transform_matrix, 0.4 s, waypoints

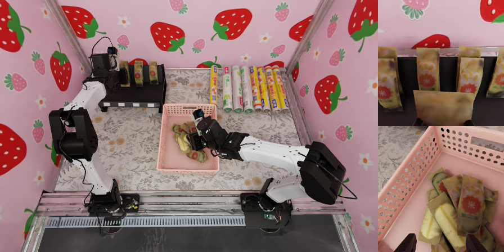R 245 -18 127, 57 48 -67, 48 -85 -21, 54. L 538 308 196, 81 -9 -58, -8 -100 4, 32. Camera -167 -3 889, 51 1 -86, -1 -100 -1
right matrix: 0.673 0.477 0.565 0.245 0.199 -0.852 0.484 -0.018 0.713 -0.213 -0.668 0.127; gripper: 0.054
left matrix: 0.577 -0.079 0.813 0.538 -0.017 -0.996 -0.085 0.308 0.816 0.035 -0.576 0.196; gripper: 0.032

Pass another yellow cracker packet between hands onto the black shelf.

right matrix: 0.665 0.296 0.685 0.247 0.085 -0.942 0.324 -0.044 0.742 -0.157 -0.652 0.109; gripper: 0.053
left matrix: 0.614 -0.036 0.789 0.551 -0.032 -0.999 -0.020 0.320 0.789 -0.013 -0.615 0.174; gripper: 0.030
